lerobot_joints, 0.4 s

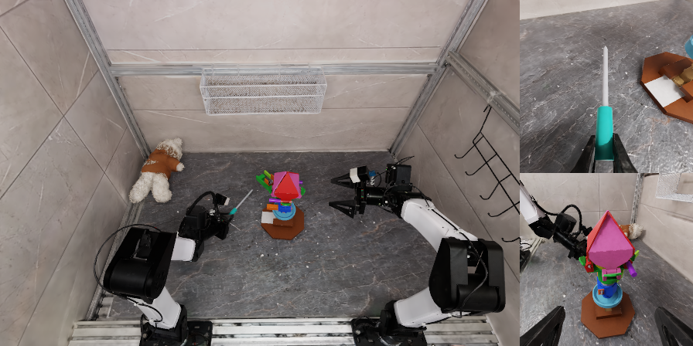R joints -4 88 57 -15 -76 -46, 347 -171 237, 25 95 -17, 97 -25 1, 86. L joints -9 95 27 36 23 8, 368 176 60, 70 -52 -49, -55 -83 10, 15. Camera -122 67 897, 64 -1 -77, -1 -100 0
{"right_j1.pos": -3.6, "right_j2.pos": 88.4, "right_j3.pos": 57.2, "right_j4.pos": -14.9, "right_j5.pos": -75.6, "right_j6.pos": -45.6, "right_grip.pos": 92, "left_j1.pos": -9.3, "left_j2.pos": 95.3, "left_j3.pos": 26.6, "left_j4.pos": 36.4, "left_j5.pos": 23.1, "left_j6.pos": 7.9, "left_grip.pos": 16}

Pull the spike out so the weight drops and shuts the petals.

{"right_j1.pos": -3.6, "right_j2.pos": 88.4, "right_j3.pos": 57.2, "right_j4.pos": -14.9, "right_j5.pos": -75.6, "right_j6.pos": -45.6, "right_grip.pos": 92, "left_j1.pos": -10.5, "left_j2.pos": 104.0, "left_j3.pos": 24.7, "left_j4.pos": 49.6, "left_j5.pos": 17.9, "left_j6.pos": 9.1, "left_grip.pos": 0}
